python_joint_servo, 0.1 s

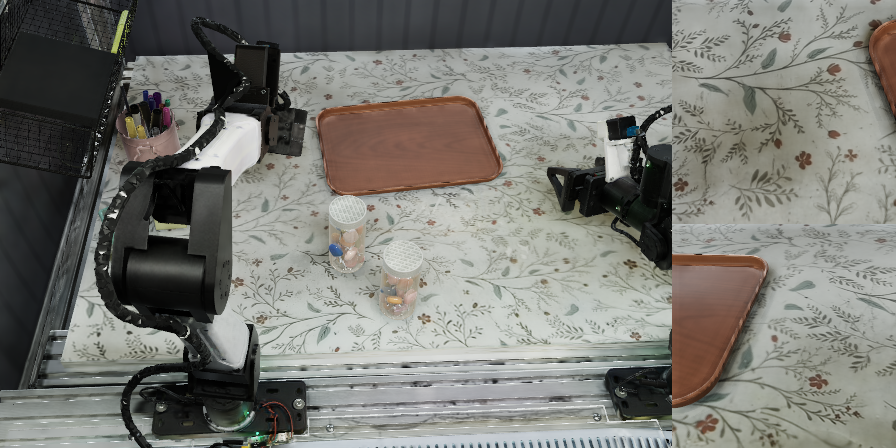R joints 4 88 12 56 -15 1, 350 -232 80, 89 33 -31, 31 -94 -11, 87. L joints -9 76 51 -16 -8 4, 382 266 161, 75 3 -66, -10 -98 -15, 88. Camera -399 182 861, 64 -3 -77, -4 -100 0
right.servo_j([0.078, 1.531, 0.218, 0.979, -0.256, 0.022])
right.gripper.move(0.087)
left.servo_j([-0.159, 1.326, 0.886, -0.288, -0.137, 0.063])
left.gripper.move(0.088)

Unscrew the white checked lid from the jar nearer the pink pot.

right.servo_j([0.184, 1.660, 0.238, 1.168, -0.488, -0.032])
right.gripper.move(0.086)
left.servo_j([-0.275, 1.394, 1.209, -0.947, -0.088, 0.087])
left.gripper.move(0.087)
